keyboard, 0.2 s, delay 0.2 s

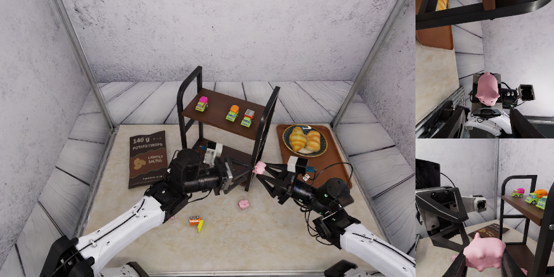R 161 582 398, -86 -16 48, 48 2 88, 35. L 104 573 388, 95 13 27, 15 -99 -6, 50. Camera 893, 0 74 67, 100 0 0

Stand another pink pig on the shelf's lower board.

R> x3 L> d20 f3 w4 l1
